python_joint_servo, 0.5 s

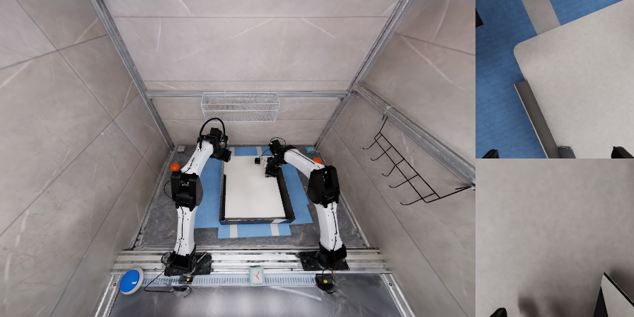R joints 18 133 112 -55 -9 -57, 475 -123 50, 17 22 -96, 96 -26 11, 76. L joints -12 131 125 -61 10 8, 523 161 136, 35 -23 -91, -40 -91 8, 76. Camera -42 90 799, 64 -2 -77, -3 -100 0
right.servo_j([0.322, 2.317, 1.949, -0.960, -0.151, -0.994])
right.gripper.move(0.076)
left.servo_j([-0.205, 2.288, 2.185, -1.059, 0.174, 0.146])
left.gripper.move(0.076)

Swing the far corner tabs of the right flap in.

right.servo_j([0.333, 2.234, 1.863, -1.011, -0.177, -1.270])
left.gripper.move(0.077)
